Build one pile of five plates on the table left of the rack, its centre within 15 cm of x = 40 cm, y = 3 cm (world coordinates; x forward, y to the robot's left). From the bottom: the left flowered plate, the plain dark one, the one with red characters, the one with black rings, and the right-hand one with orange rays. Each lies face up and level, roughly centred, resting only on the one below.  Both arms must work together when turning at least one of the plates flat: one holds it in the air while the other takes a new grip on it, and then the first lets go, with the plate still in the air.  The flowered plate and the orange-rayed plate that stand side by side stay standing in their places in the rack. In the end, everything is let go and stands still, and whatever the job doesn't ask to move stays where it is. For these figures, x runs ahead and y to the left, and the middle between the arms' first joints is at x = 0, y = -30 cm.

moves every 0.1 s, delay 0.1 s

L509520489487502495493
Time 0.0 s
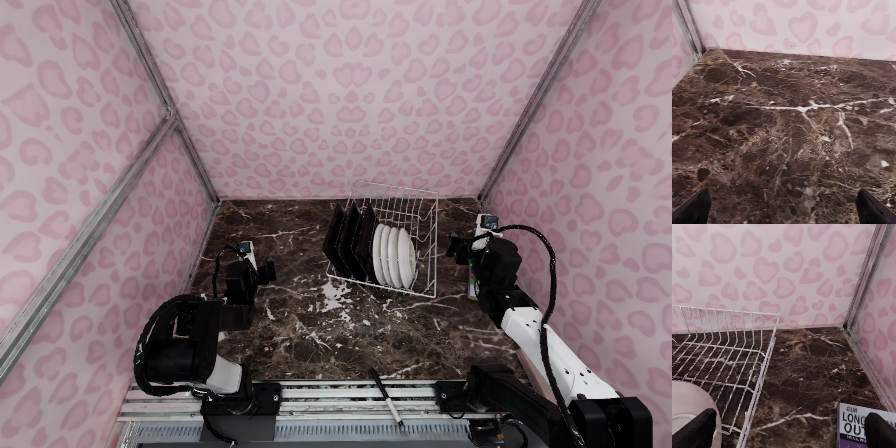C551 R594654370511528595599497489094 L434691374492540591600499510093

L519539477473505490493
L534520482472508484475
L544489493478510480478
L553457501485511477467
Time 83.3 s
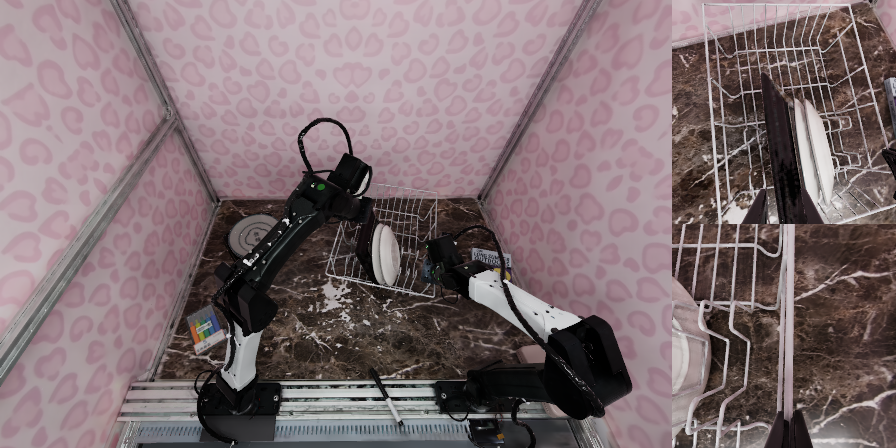C551 R576687360513582556597500478005 L524644381537579549591480464020

R500509497 L534545500487487501500
R500509497 L515537498489490504500
R499509497 L504523499493493504500
R499509497 L493511496495495505500
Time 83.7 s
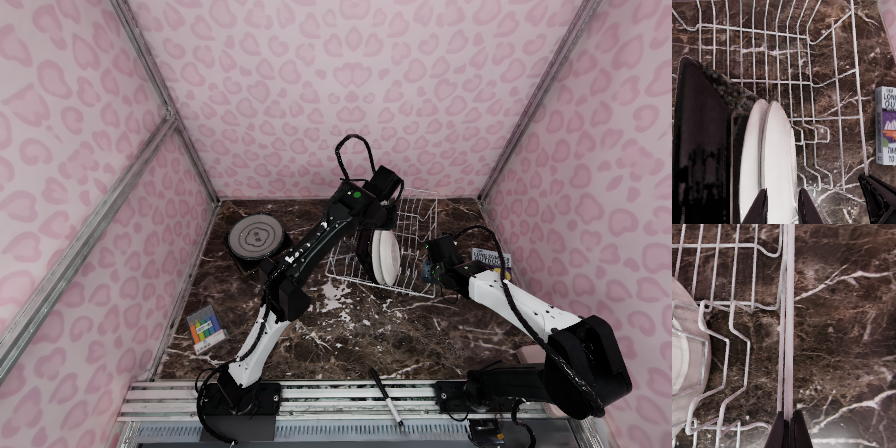C551 R576687360513582556597500478005 L538656383536582545593473474020

R499509497 L487508492496497506500
R500509497 L487506493497498507500
R500509497 L487508493497499507500
R500509497 L488504493498499506500
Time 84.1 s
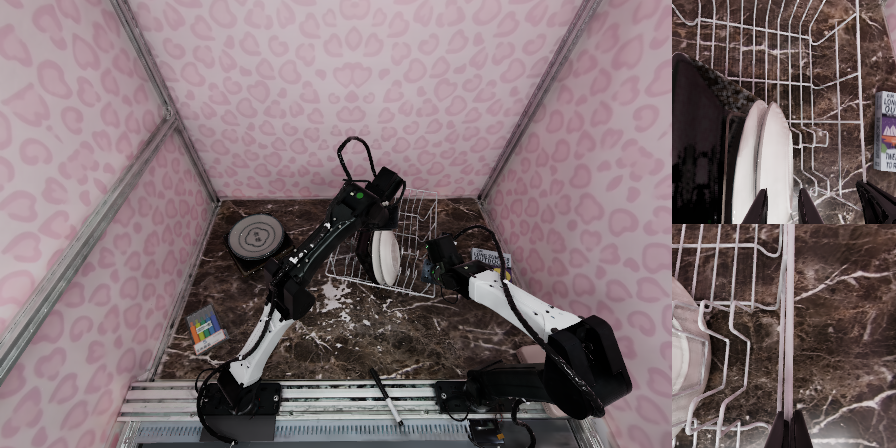C551 R576687360513582556597500478005 L538656383535582544593473477020

R499509497 L488505493497500507500
R499509497 L489504493498500506500
R500509497 L491501494498500504500
R500509497 L494506495498500504500
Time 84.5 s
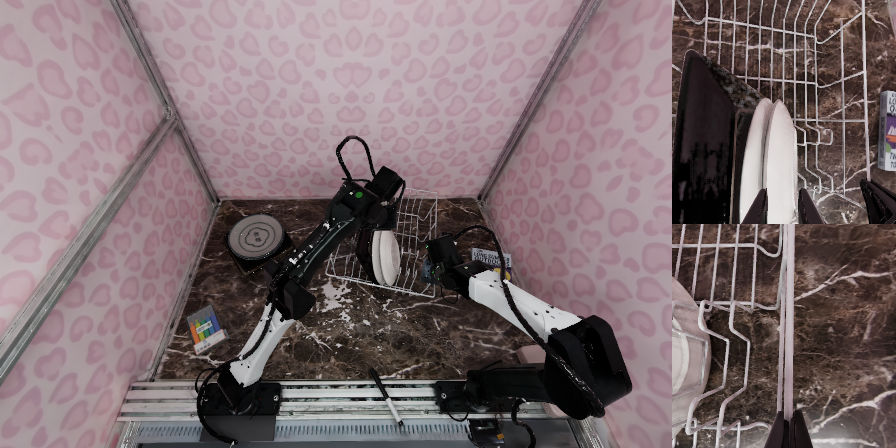C551 R576687360513582556597500478005 L536658382531585543595476478020

R499509497 L496499496
R499509497 L498497498
R500509497 L499496498
R500509497 L500495499
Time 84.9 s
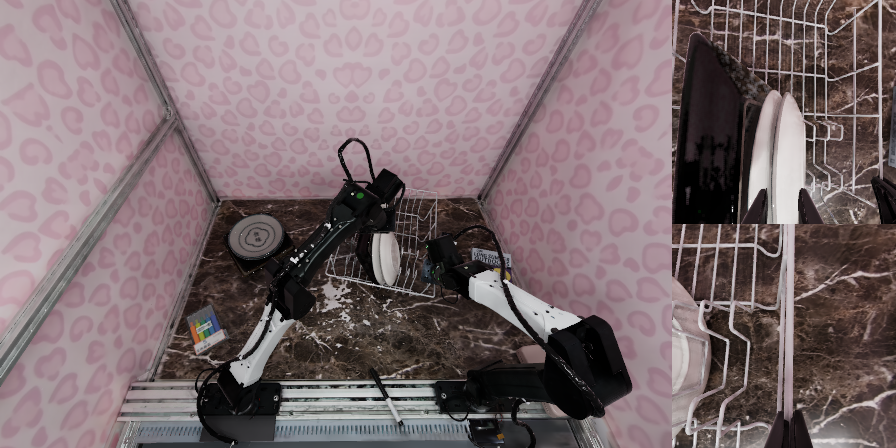C551 R576687360513582556597500478005 L535660382529586542595478479020

R499509497 L501492500
R499509497 L501491500
R499509497 L501492500
R500509497 L501494500
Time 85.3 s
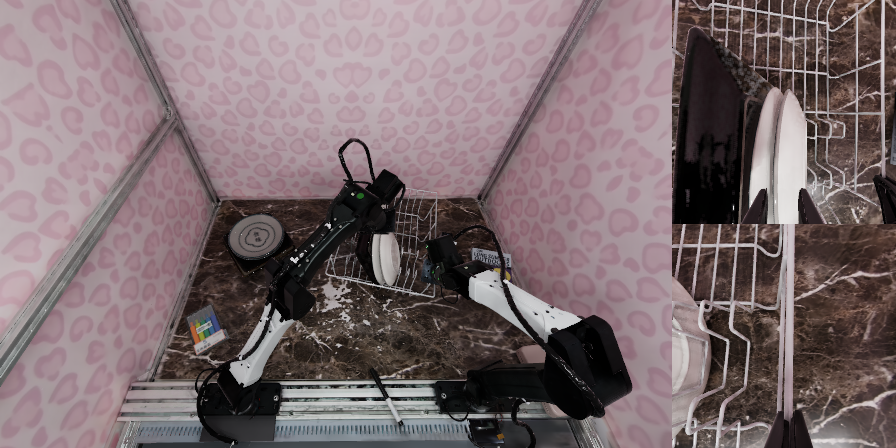C551 R576687360513582556597500478005 L535658381529586542595478478020

R499509497 L501496501
R499509497 L501499501
R500509497 L502501502
R500509497 L501502502
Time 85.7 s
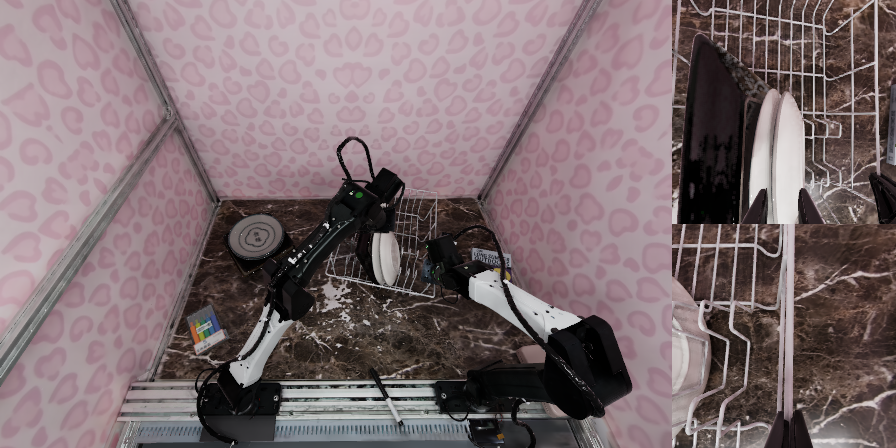C551 R576687360513582556597500478005 L535657381530585543595478478020

R500509497 L501502502
R500509497 L501504501
R500509497 L501504501
R499509497 L500504501
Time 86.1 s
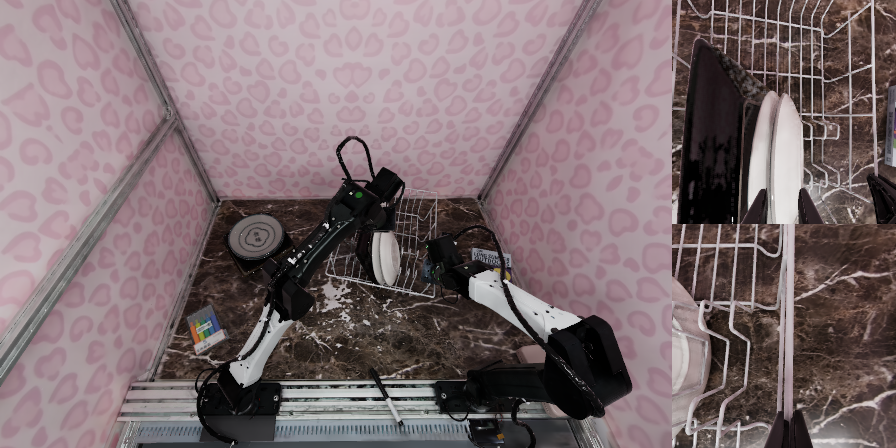C551 R576687360513582556597500478005 L535657381531585543595477478020

R499509497 L500503500
R500509497 L500503500
R500509497 L500503500
R500509497 L500505500
R499509497 L500507499500499501500
R499509497 L500507498501499501500
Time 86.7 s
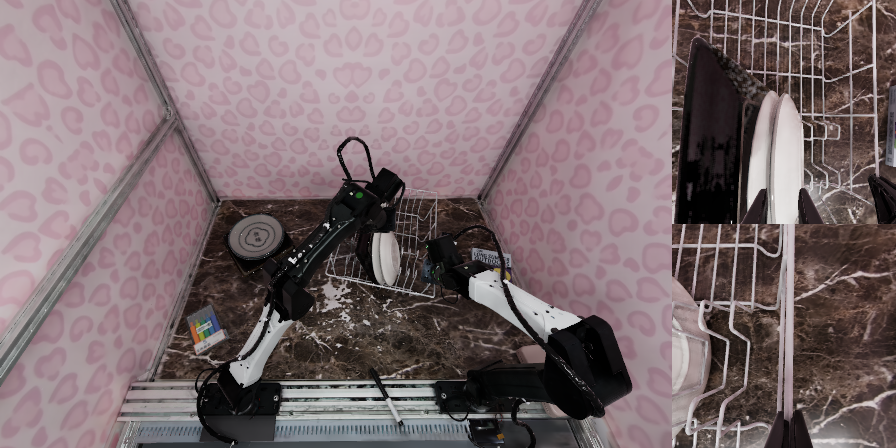C551 R576687360513582556597500478005 L535661381528587541595479478020

R500509497 L501499498504499500500
R500509497 L502491499506498498500
R499509497 L503488501507498497500
R499509497 L502490502506497497500
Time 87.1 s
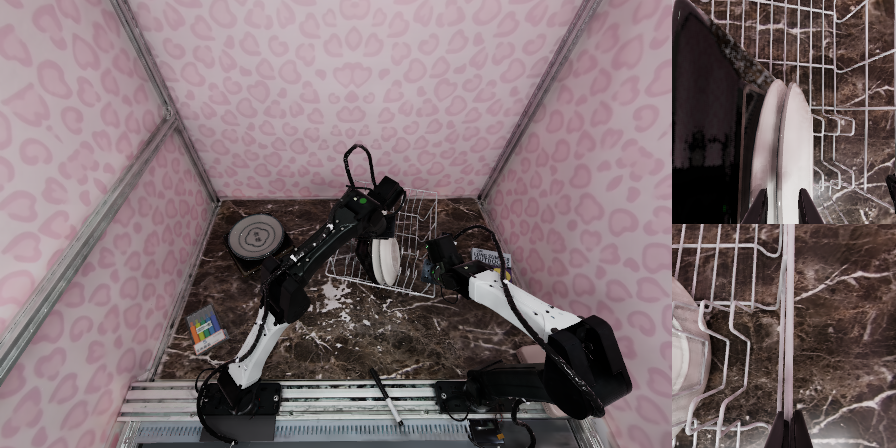C551 R576687360513582556597500478005 L535663380527586543596481478020

R499509497 L502494502505497498500
R499509497 L501496501504497499500
R500509497 L501497500504497499500
R500509497 L501500500504497498500
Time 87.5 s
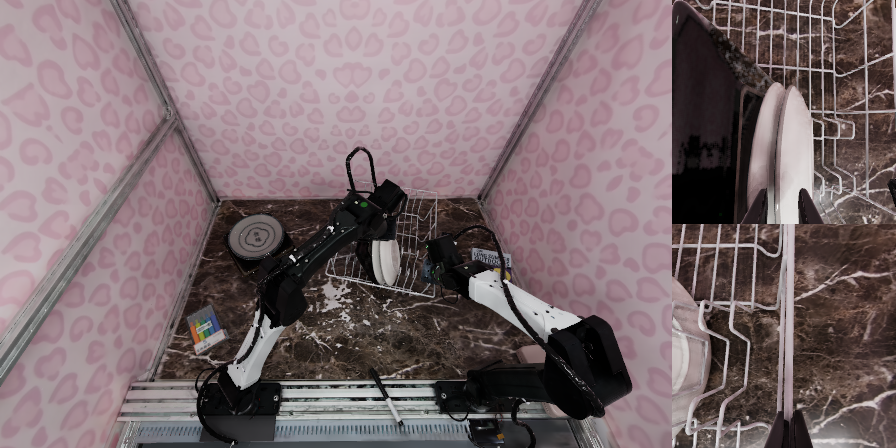C551 R576687360513582556597500478005 L535665380526585545596483478020

R499509497 L500502500503497498500
R500509497 L500503502503497497500
R500509497 L501502503503497497500
R499509497 L500503503502497497500
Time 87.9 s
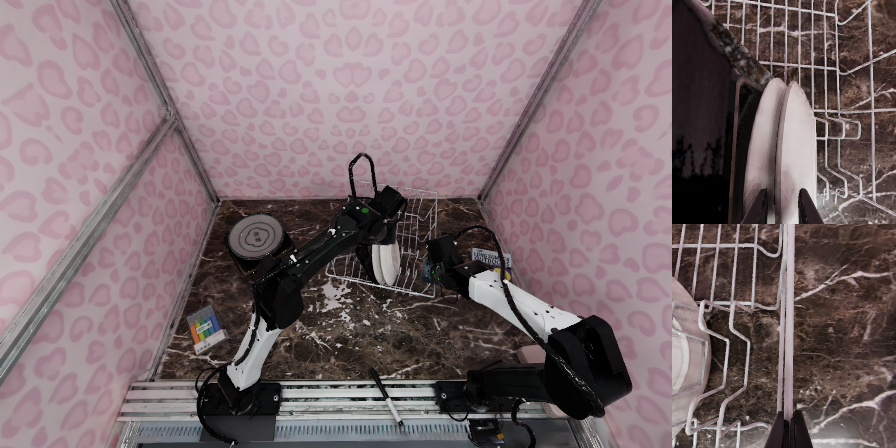C551 R576687360513582556597500478005 L535668379527584547596482478020

R499509497 L499504503501497498500
R500509497 L500506502
R500509497 L501508500
R499509497 L501509500
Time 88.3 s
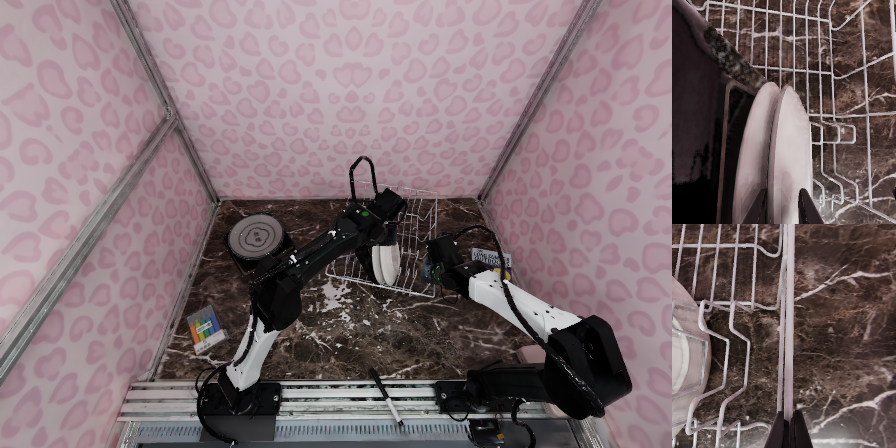C551 R576687360513582556597500478005 L537668380529583549595480477020

R499509497 L501511500499497501500
R500509497 L500510499498498501500
R499509497 L500510499498498501500
R499509497 L500510499498498501500
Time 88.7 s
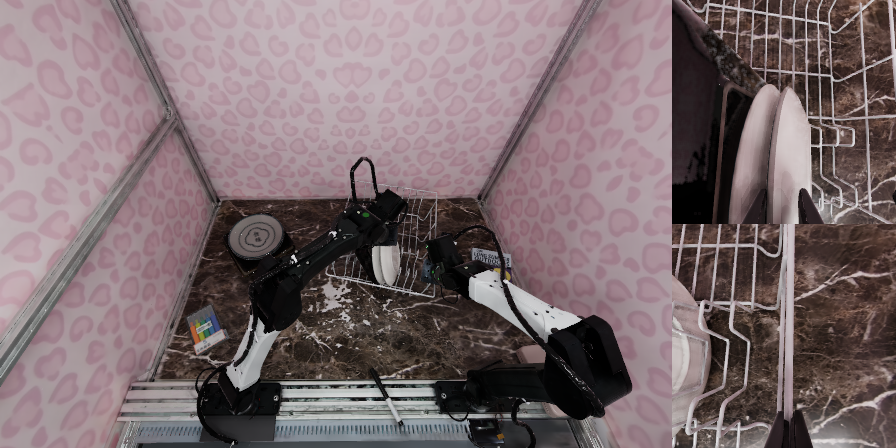C551 R576687360513582556597500478005 L537668380528582549595480478020

R500509497 L500510499498498501500
R500509497 L500510499498498501500
R499509497 L500510499498498501500
R499509497 L499510499
R500509497 L499509499
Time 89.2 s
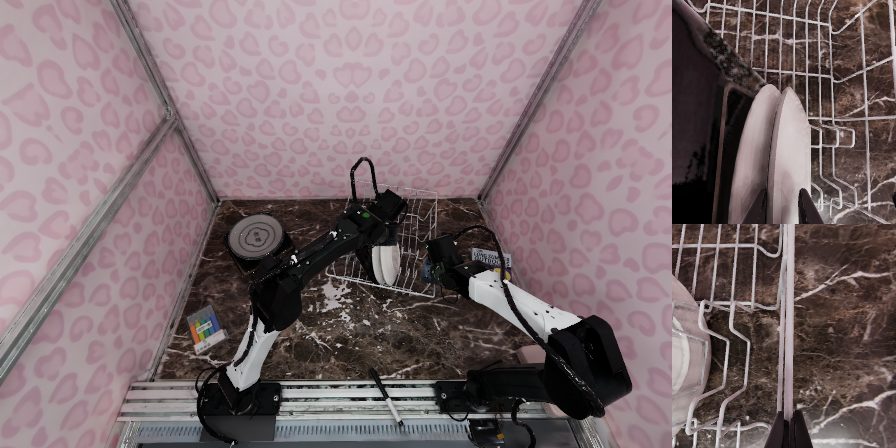C551 R576687360513582556597500478005 L537669380528582550596480479020

R499509497 L499509499
R499509497 L498508499498500502500
R500509497 L498508499498500502500
R500509497 L498508499498500502500
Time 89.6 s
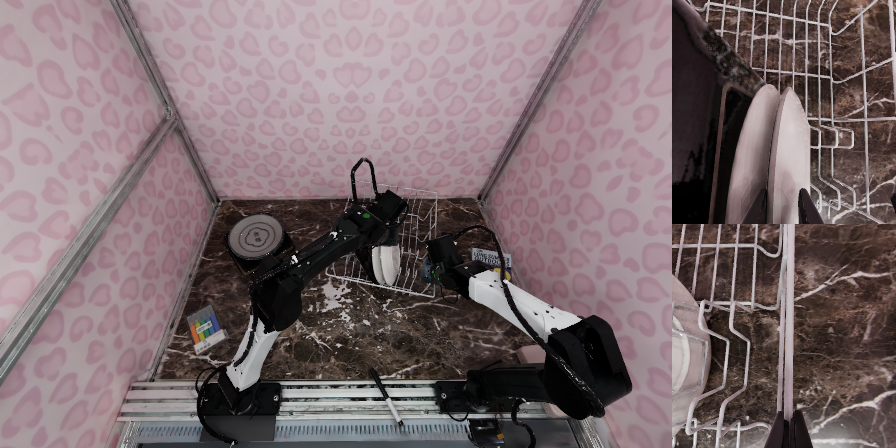C551 R576687360513582556597500478005 L538669380528582550596479479020

R499509497 L498508499
R500509497 L498508499
R500509497 L498507499
R500509497 L498507499
R499509497 L498506498
R500509497 L497503499
R500509497 L495500500
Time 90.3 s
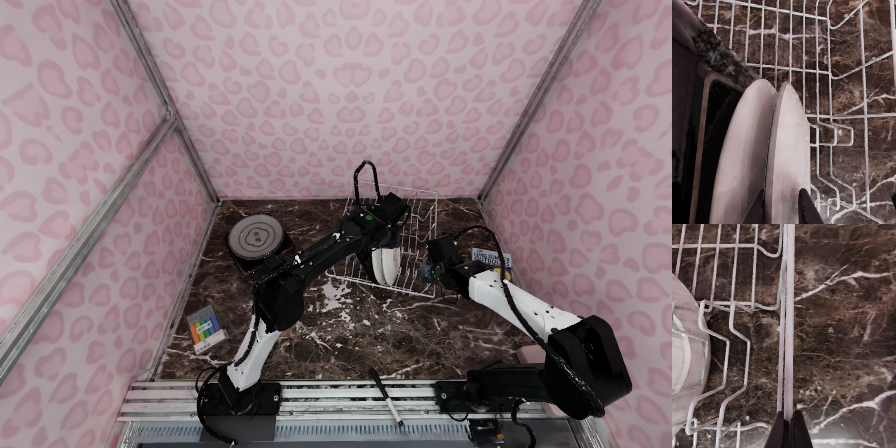C551 R576687360513582556597500478005 L539671379529582549596480478020

R499509497 L495500500
R500509497 L495500500
R499509497 L495500500
R499509497 L495500500
R500509497 L495500500
R500509497 L496500500
R499509497 L496500500
R499509497 L496500500
R500509497 L497501498499499503500
R500509497 L498502497499500505500
R500509497 L503502497500500504500
R500509496 L508501498501501503500
